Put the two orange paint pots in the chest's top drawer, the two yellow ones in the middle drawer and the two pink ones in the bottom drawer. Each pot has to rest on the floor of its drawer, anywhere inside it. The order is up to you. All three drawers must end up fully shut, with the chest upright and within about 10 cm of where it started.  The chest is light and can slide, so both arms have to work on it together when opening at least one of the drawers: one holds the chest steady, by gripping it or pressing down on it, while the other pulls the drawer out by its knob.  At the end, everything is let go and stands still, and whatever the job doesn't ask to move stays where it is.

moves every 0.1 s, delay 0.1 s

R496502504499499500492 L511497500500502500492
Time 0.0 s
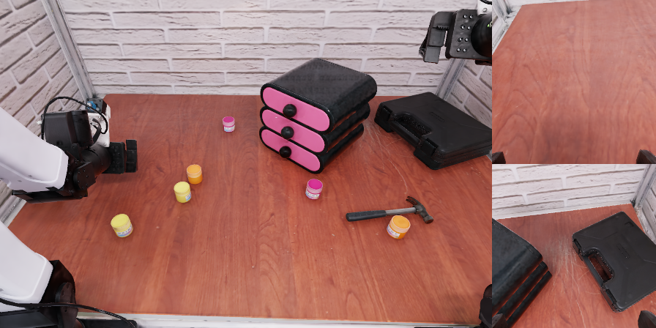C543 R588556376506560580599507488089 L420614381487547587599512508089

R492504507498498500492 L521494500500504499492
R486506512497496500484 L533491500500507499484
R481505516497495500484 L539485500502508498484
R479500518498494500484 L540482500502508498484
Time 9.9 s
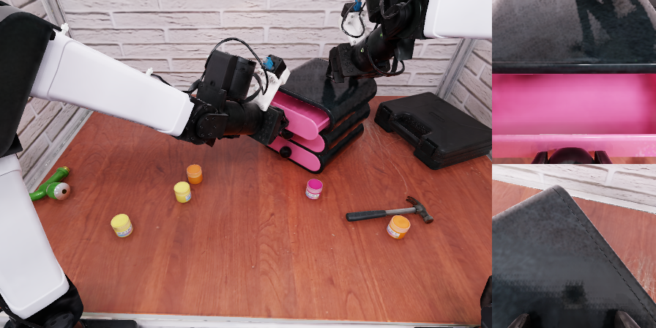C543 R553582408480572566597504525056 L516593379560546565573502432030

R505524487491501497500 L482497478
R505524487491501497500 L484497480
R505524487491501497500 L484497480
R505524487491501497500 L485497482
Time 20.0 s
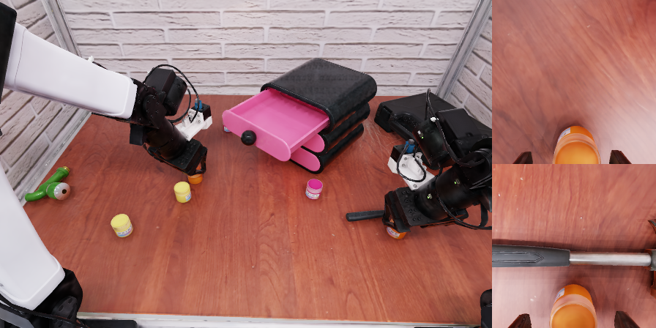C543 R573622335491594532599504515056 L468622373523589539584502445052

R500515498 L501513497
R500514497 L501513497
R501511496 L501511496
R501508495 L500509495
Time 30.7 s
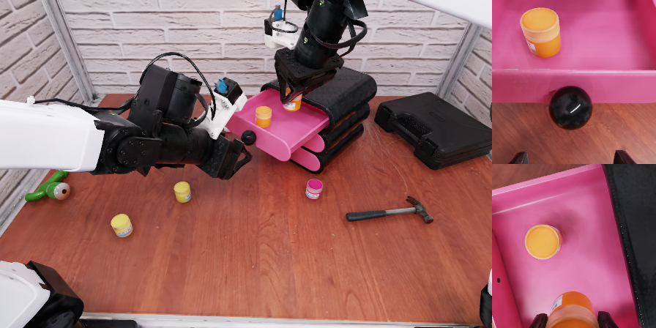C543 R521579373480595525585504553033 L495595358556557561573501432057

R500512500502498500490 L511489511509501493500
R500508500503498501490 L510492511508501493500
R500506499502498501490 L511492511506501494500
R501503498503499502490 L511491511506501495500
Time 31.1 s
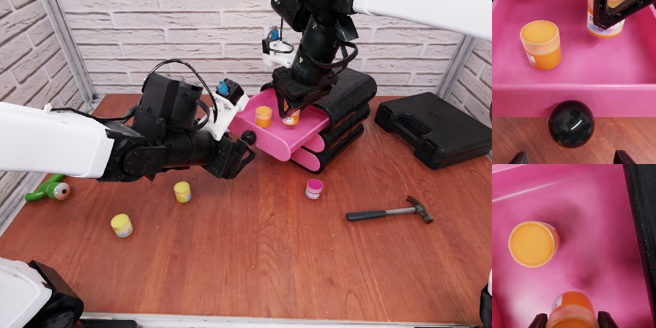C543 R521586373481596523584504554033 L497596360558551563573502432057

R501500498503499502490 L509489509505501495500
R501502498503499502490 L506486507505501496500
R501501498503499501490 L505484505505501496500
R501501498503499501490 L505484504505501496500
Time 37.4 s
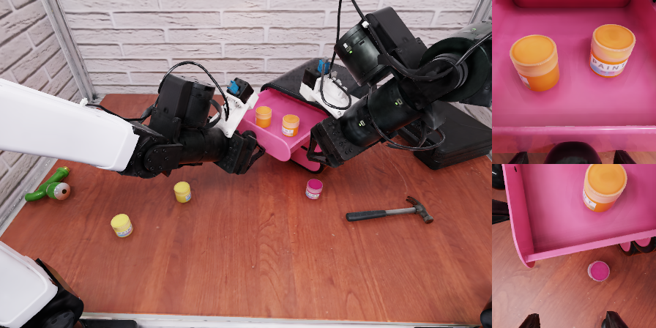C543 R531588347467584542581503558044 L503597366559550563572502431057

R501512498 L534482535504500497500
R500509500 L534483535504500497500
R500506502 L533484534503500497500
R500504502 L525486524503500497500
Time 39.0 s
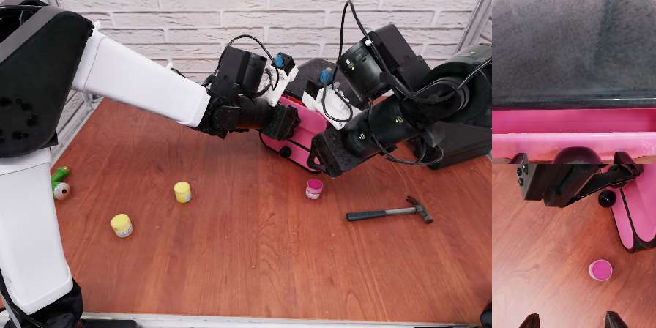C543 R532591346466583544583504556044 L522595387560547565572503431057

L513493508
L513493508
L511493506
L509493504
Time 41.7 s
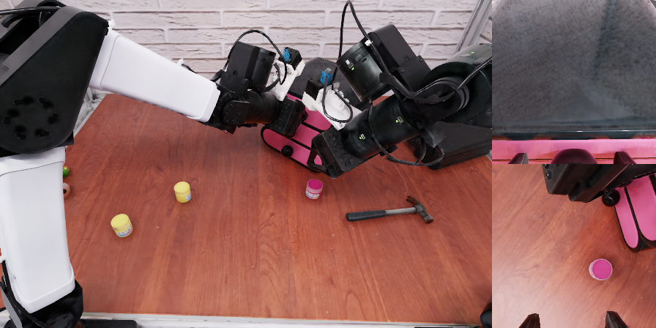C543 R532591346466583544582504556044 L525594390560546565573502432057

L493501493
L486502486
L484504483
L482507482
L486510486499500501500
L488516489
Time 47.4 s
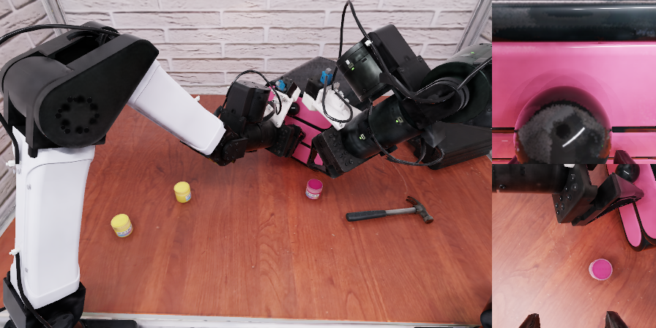C543 R532591346466583544582504556044 L527606390563539567572502431057

L500508501
L499510499
L499508499
L499504500
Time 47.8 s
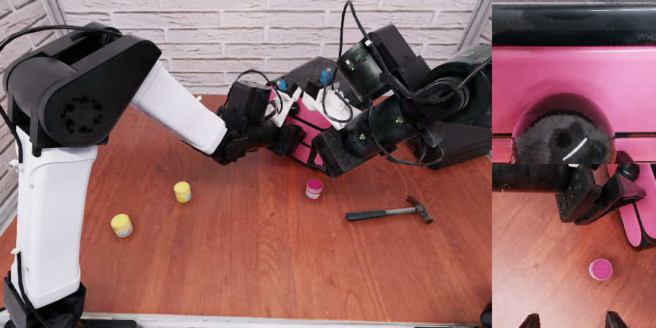C543 R532591346466583544582504556044 L527607391563540567572502431057

hold
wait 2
L499500500500500500492
L499500500500500500492
L499500500500500500484
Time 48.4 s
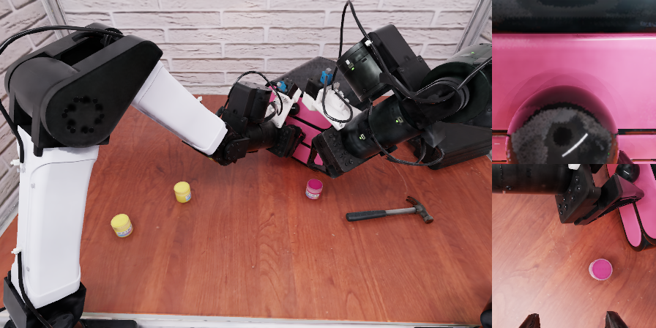C543 R532591346466583544582504556044 L527608390563540567572502431053

L499500500500500500484
L499500500500500500484
L500500500500500500484
L500500500500500500484
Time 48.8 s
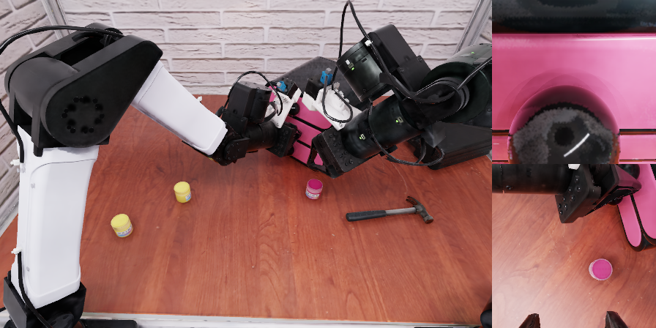C543 R532591346466583544582504556044 L527608391563540567573502431032

L500500499500501500484
L500500499500501500492
L501500499500501500492
L494498491500501500492
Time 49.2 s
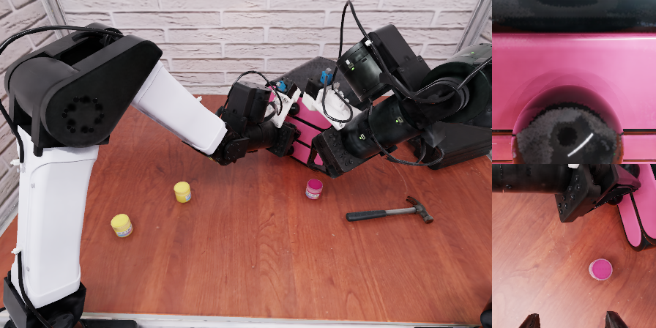C543 R532591346466583544582504556044 L527608391563540567573502431030

L487495483
L478495473
L472495467
L471495466
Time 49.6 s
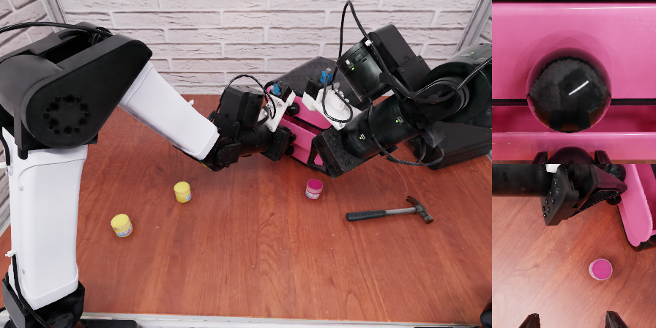C543 R532591346466583544582504556044 L522608386563540567573502431030

L471495466
L471495467
L472494467
L481494477
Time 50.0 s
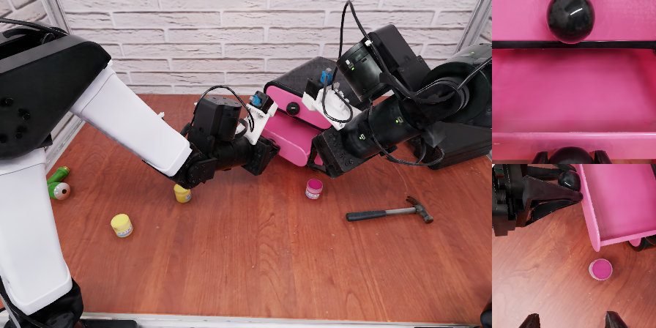C543 R532591346466583544582504556044 L512608376562541567573502431030

L485494482
L487494484
L487494483
L489494485
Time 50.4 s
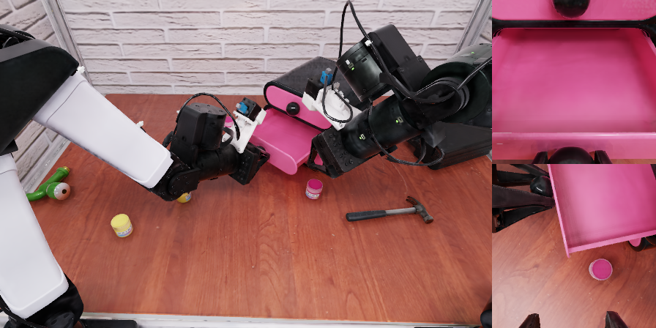C543 R532591346466583544582504556044 L507608370562541567573502431030

L491495488
L492495489
L492496489
L492497489
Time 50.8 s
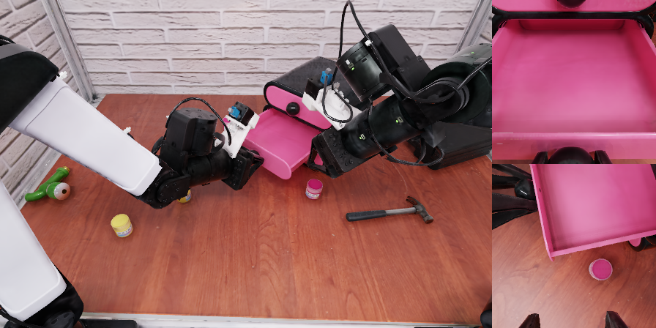C543 R532591346466583544582504556044 L504608367562541567573502431030

L492497489
L492498490
L493498491
L493499491
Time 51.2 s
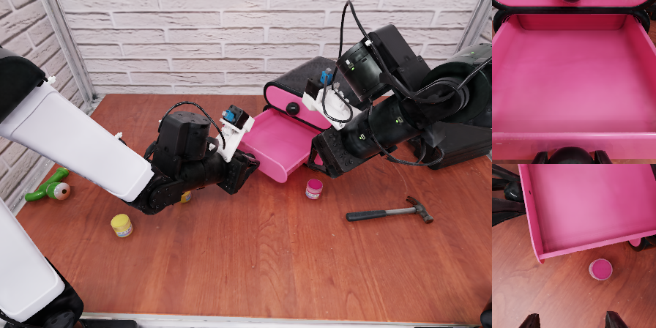C543 R532591346466583544582504556044 L502608365562541567573502431030

L493499491
L493499491
L495499493
L496499495
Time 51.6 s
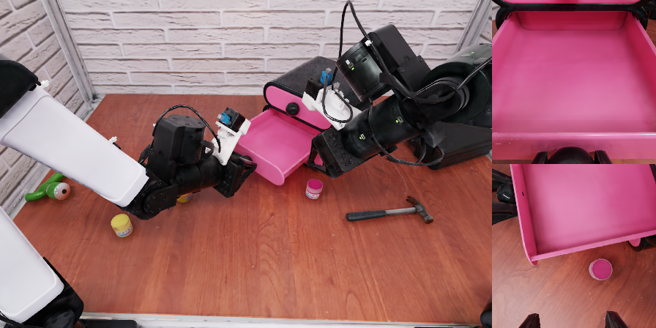C543 R532591346466583544582504556044 L500608364563540567573502431030

L497498496
L498498496
L498498496
L498499496
L498499496
L499498497
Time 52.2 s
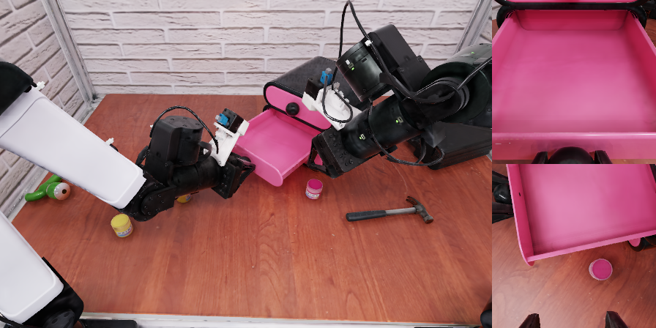C543 R532591346466583544582504556044 L500608363563540567572502431030

L500498498
hold
hold
hold
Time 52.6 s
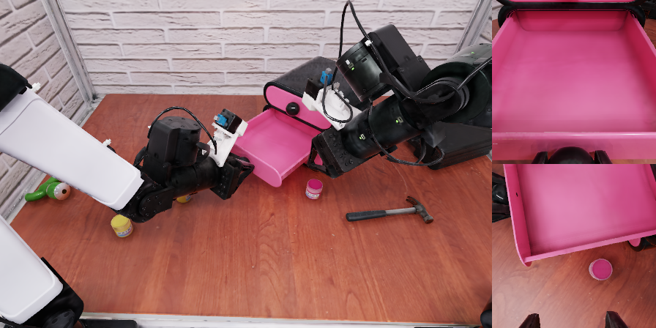C543 R532591346466583544582504556044 L499608363563540567572502431030

hold
R500500501500500500512 L501500500501500500528
R500500501500500500512 L501500500500500500528
R500500500500500500507 L501500500500500500518
L501499501
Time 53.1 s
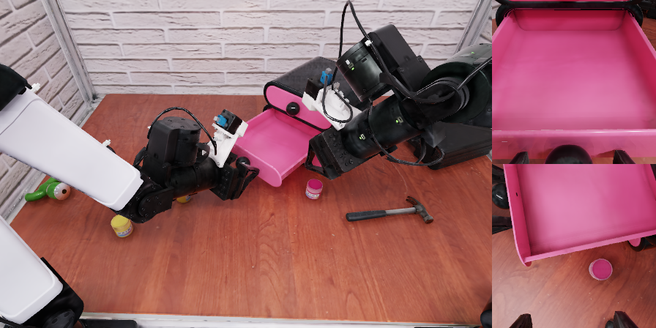C543 R532591346466583544582504556055 L499608362563540566572502430057

L500499502
L500499502
L500499502
L500499502
L494504495
L488509488
R492496503499500499500 L484513477
R483491505497499498500 L483513471
R472486509495499497500 L490504470503499498500
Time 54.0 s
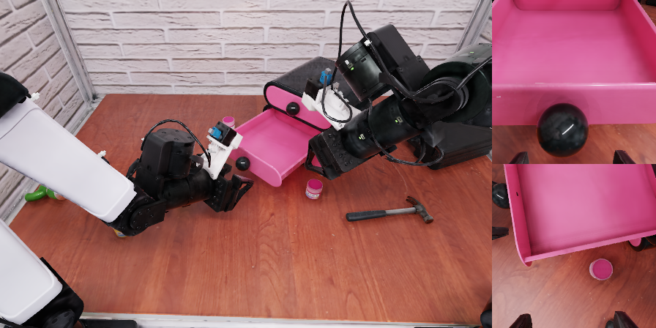C543 R531591346466584543582504557055 L495613357563543565572501430057

R467483511495500496500 L497498470504498497500
R467487509494501495500 L502495468504494496500
R468492507493501494500 L501495467503488496500
R470499506492502493500 L498497474502485496500
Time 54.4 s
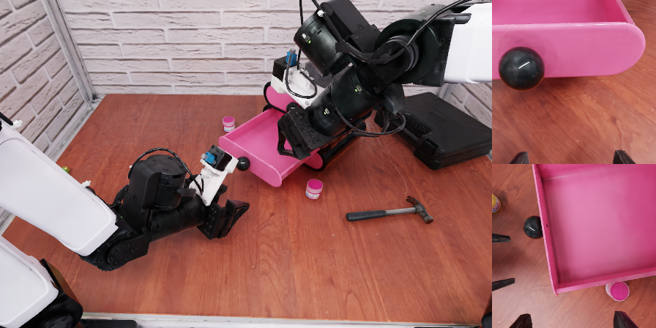C543 R518585350466586539580505559055 L495615344564542565570503429057

R469504506492502493500 L494497484501484497500
R469509505493502493500 L490498495501484497500
R469512504493501493500 L489499496500486497500
R469514504494501493500 L490502495499488498500
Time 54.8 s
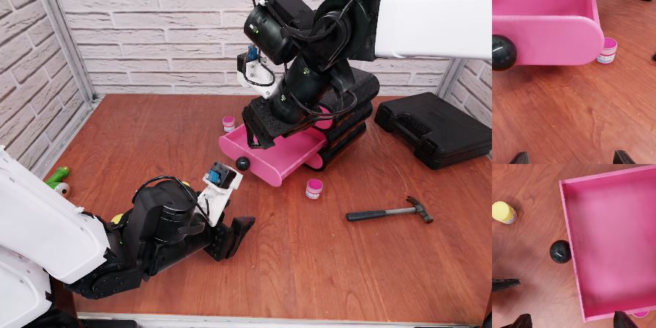C543 R506585352470590533580505560055 L496614337559540570576503435057

R469514505495501494500 L491502493499489499500
R469514505496501495500 L492502493499490499500
R469514505497501495500 L491504492499491500500
R468516504498501496500 L491506492499491501500
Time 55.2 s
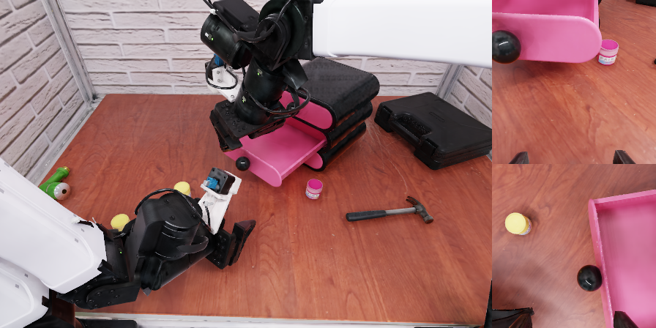C543 R494589355472592528580506560055 L496614334555538574580502440057

R468518504499501497500 L491506491498492501500
R470522501500501497500 L491507492498492501500
R471525500 L491506492499492501500
R471527498501501498500 L491506495499493501500
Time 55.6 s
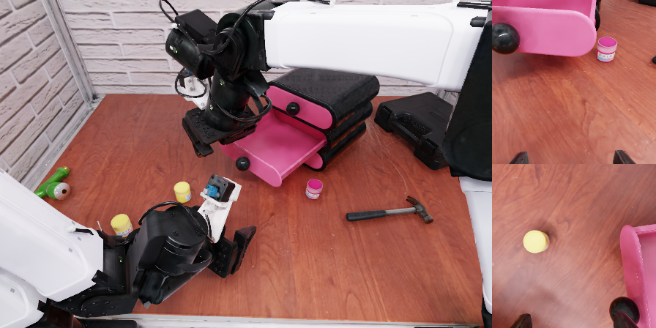C543 R482594355473592527579505561055 L496614330552538576582502443057

R471527498502502500500 L491505499499494501500
R479520501502502500500 L491505502499495501500
R484514503503502501500 L493504502499496501500
R487510505503502501500 L494504501499497501500
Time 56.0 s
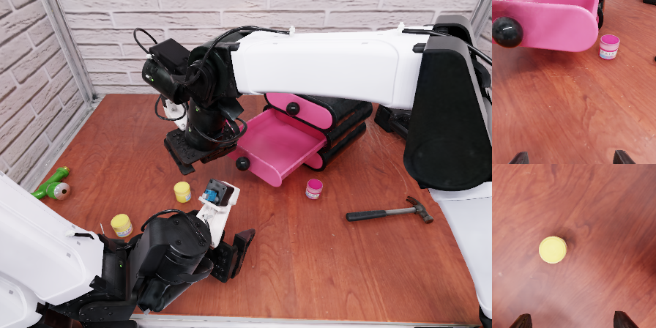C543 R475601353474593526578505562055 L495614329550538577583502445057

R488509505503502501500 L494504501499497501500
R488512503503502500500 L495503501
R488513501 L496502500
R489513501 L498502500
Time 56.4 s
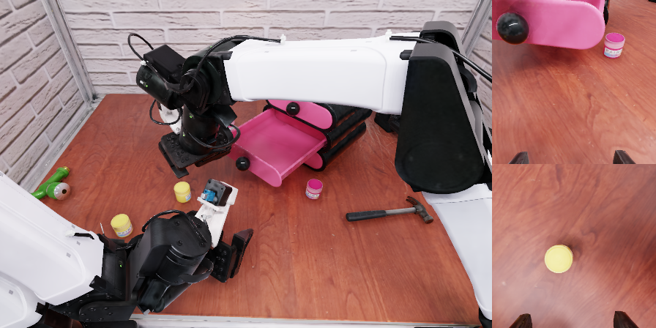C543 R472603353473592528579505561055 L494615330548539578585502447057

R489511502502501500500 L499502500
R490511503 L499502499
R490511503
R490511502502501501500
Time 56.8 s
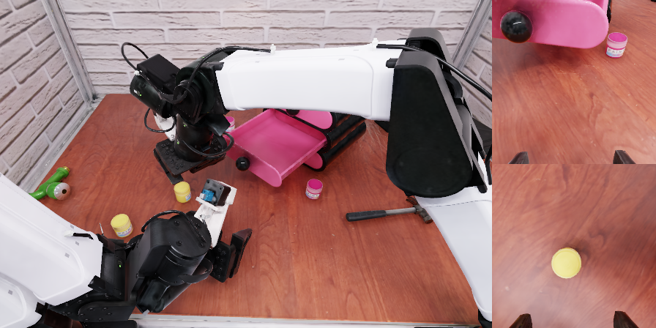C543 R469606353472592528579505562055 L494615330548539579585502447057

R491510502
R492510502
R493513501
R495515501
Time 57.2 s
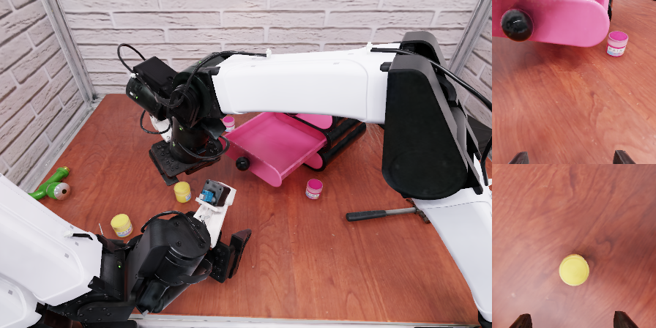C543 R467606353470591529578506562055 L493615330548539579585502447057

R496513501
R497509502
R498507503
R498507503
